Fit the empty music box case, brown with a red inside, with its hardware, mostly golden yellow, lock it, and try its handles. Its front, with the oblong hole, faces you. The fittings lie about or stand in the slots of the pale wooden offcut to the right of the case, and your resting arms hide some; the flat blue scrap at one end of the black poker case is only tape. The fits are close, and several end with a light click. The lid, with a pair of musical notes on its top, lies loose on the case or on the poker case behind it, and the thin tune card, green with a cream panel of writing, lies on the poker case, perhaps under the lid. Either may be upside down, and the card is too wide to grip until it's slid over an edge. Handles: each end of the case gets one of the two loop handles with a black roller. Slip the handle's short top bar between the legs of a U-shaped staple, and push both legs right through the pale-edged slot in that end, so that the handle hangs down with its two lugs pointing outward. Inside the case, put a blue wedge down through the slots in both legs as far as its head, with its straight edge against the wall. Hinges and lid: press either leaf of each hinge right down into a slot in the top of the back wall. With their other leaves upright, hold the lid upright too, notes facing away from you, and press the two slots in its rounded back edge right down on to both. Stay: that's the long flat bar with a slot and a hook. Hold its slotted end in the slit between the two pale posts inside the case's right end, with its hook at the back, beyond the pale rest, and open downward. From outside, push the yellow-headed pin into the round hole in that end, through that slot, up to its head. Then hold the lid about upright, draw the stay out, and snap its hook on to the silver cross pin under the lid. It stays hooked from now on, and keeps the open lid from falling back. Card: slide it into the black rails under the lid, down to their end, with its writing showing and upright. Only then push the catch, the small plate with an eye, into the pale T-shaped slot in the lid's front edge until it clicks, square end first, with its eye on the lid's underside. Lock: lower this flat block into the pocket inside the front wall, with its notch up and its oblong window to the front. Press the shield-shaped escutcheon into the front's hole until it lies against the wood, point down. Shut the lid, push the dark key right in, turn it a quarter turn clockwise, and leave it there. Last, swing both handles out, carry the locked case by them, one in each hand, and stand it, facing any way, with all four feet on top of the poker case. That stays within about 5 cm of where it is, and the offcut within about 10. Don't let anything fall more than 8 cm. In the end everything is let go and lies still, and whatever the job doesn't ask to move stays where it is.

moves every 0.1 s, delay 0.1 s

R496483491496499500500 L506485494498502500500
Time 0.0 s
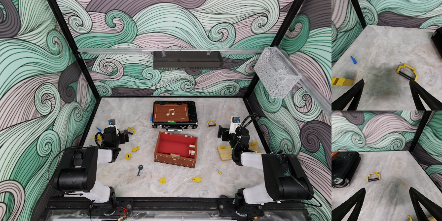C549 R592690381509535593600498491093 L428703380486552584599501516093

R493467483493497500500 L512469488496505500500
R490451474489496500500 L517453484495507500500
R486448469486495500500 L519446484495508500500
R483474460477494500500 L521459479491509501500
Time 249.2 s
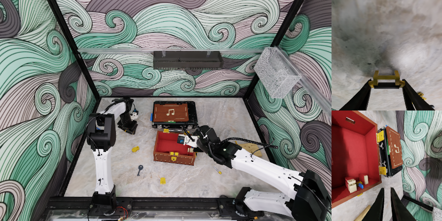C549 R535675357474560576515425564015 L443715387500600497593499462062

L500492502
L501494501
L501496501
hold
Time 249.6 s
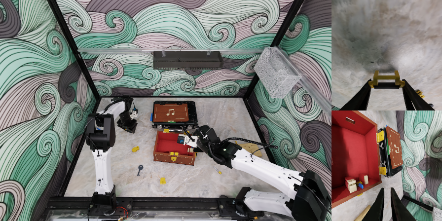C549 R535675357474560576515425564015 L443713388500600499593500462062

hold
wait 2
L503498500500492500490
L504495499500484500490
L505492499500477500490
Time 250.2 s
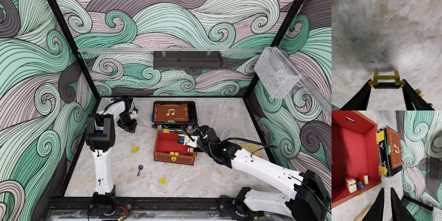C549 R535675357474560576515425564015 L443712388500600499593500464062

L506491498500473500490
L507490497500471500490
L509490496500470500490
L511491496500470500490
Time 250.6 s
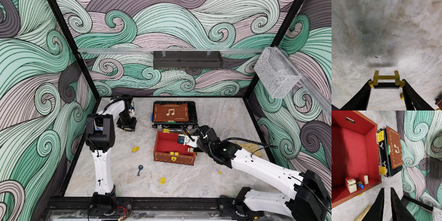C549 R535675357474560576515425564015 L443710388500600499599500488062

L513492495500470500490
L514493495500469500490
L514494494500469500490
L515496493499469500490
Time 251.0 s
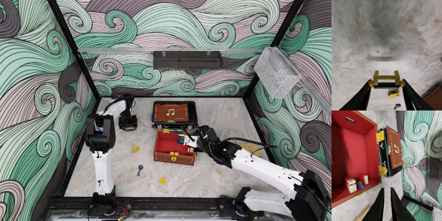C549 R535675357474560576515425564015 L446708387500600500599500515062

L515498491499469500490
L515500490498469500490
L514502489498469501490
L514504487498469501490
